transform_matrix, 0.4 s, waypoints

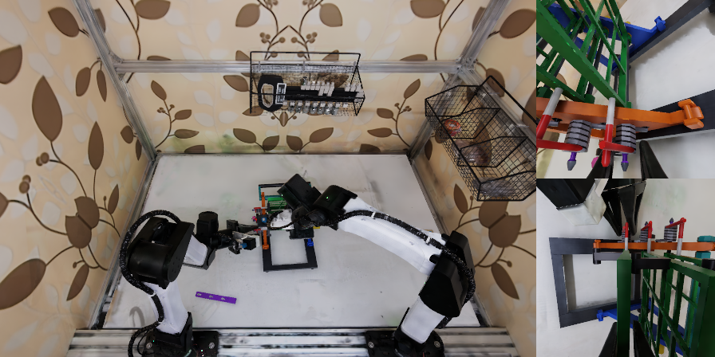R 283 3 186, 36 27 -89, 92 7 39, 12. L 326 110 60, 41 -84 -35, -71 -6 -70, 22. Camera -130 63 898, 63 0 -77, 0 -100 0
right matrix: -0.167 0.919 0.356 0.283 0.960 0.069 0.271 0.003 0.224 0.387 -0.894 0.186; gripper: 0.012
left matrix: -0.573 -0.710 0.409 0.326 -0.532 -0.056 -0.845 0.110 0.623 -0.702 -0.346 0.060; gripper: 0.022

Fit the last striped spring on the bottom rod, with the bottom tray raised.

right matrix: -0.170 0.910 0.378 0.275 0.959 0.065 0.277 0.001 0.227 0.410 -0.884 0.191; gripper: 0.019
